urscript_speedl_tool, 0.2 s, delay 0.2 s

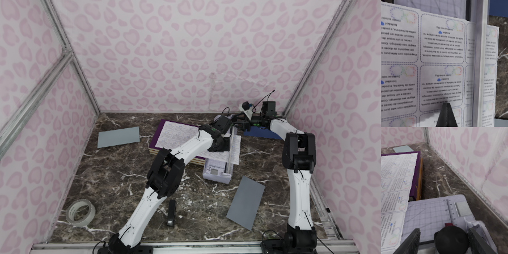R 263 786 723, -87 35 34, 37 2 93, 60. L 183 812 554, 37 87 31, 92 -32 -21, 0. Camera 889, 2 76 65, 100 -3 0

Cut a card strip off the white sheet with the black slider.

speedl(in_tool([0.000, 0.002, 0.000, 0.00, 0.00, 0.00]), a=5) # right
rq_move(95) # right
speedl(in_tool([0.000, 0.000, 0.000, 0.00, 0.00, 0.00]), a=5) # left
rq_move(255) # left
